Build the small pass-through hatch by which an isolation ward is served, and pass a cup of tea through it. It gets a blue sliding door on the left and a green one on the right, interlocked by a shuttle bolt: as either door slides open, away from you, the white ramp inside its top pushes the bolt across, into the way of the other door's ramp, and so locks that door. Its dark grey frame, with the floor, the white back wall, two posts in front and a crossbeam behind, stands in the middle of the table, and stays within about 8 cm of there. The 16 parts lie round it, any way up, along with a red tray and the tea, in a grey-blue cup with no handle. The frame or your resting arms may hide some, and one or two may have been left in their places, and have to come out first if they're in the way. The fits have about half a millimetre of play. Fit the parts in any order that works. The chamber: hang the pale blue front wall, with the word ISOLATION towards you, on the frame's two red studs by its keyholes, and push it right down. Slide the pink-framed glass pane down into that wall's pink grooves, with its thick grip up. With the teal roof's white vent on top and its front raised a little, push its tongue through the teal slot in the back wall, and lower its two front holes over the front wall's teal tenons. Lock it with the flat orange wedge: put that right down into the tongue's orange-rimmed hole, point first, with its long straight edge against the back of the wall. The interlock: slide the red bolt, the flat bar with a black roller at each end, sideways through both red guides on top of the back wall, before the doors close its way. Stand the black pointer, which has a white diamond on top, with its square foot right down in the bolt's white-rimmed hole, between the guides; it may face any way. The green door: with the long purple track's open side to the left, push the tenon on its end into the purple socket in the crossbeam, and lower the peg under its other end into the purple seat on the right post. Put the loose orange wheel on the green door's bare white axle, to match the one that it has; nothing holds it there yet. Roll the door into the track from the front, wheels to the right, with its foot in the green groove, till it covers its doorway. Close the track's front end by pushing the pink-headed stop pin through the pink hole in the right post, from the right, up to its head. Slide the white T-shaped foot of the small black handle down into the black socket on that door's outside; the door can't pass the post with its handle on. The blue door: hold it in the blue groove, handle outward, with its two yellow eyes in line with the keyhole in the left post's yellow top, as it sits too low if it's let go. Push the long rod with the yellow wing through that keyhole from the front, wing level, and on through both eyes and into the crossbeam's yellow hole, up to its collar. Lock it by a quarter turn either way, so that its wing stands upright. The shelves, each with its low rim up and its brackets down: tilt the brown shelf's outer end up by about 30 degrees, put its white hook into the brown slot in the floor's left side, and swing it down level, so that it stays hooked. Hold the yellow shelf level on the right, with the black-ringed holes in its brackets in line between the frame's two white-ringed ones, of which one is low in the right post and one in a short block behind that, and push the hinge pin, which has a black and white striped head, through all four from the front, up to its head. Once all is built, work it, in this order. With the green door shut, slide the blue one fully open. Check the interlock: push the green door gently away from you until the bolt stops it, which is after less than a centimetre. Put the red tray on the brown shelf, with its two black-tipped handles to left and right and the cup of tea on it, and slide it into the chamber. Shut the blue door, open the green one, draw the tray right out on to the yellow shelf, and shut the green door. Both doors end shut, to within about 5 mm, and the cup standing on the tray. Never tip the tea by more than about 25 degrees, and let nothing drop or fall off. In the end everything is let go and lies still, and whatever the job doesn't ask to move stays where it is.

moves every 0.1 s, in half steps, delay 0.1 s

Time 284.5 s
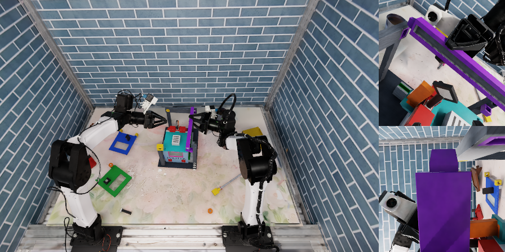C551 R500671400404500528499600496030 L469665392594530517531447421043

R506546495495500498490 L499506503
R506540495 L501506502
R506540493
R506540495
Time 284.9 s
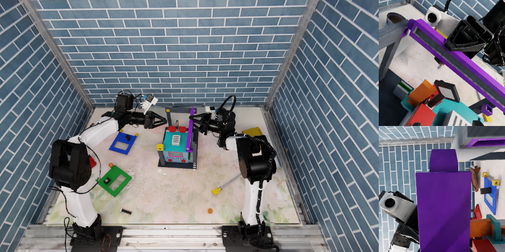C551 R500671400404500528499600496030 L469666392594530517531447421043

R506540495
R505534496
R501522497
R499508498
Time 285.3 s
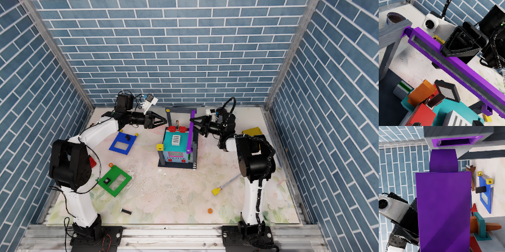C551 R501677399404502528499600492030 L469666392594530517531446421043

hold
hold
hold
hold
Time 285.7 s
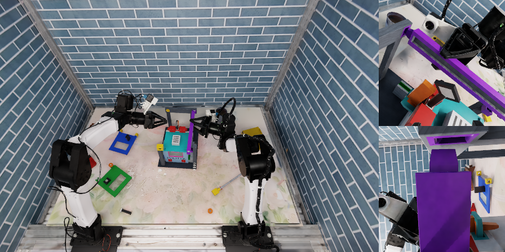C551 R501676399404501528500600494030 L469666392594530517531446422043

hold
R499502498497498499490
R498502496
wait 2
R500502500
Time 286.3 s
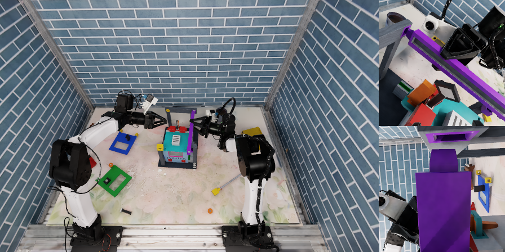C551 R501676399404501527500600494030 L469666392594530517531446422043

R503504503
R504506505
R505506506
R505504506
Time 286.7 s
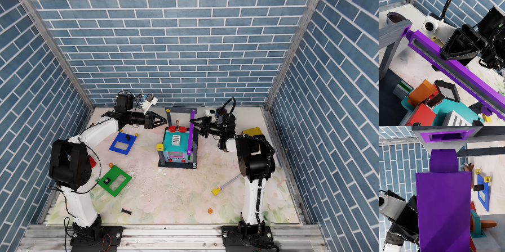C551 R501677399404502527500600493030 L469666392594530517531446422043

R502502505
R502498505
R502496505
R501496508502498499490
R500494511
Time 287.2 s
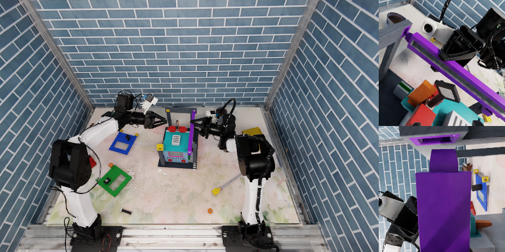C551 R502678399404502527500600492030 L469666392594530517531446421043

R501494513
R500496511
R500498511
R501498513
